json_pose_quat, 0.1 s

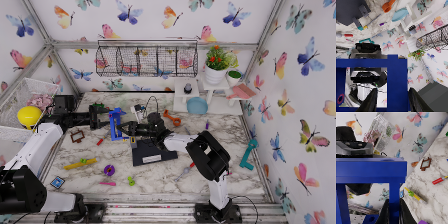R 314 141 231, 14 99 -4, 51 -10 -85, 12. L 329 173 293, 32 -90 -29, 86 15 48, 47. Camera -125 -75 881, 63 -1 -77, 0 -100 1
{"right": {"position": [0.314, 0.141, 0.231], "rotation": [0.653, -0.705, -0.146, -0.234], "gripper": 0.012}, "left": {"position": [0.329, 0.173, 0.293], "rotation": [0.559, 0.619, 0.513, -0.204], "gripper": 0.047}}

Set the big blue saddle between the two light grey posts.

{"right": {"gripper": 0.000}, "left": {"position": [0.315, 0.200, 0.295], "rotation": [0.548, 0.644, 0.504, -0.176]}}
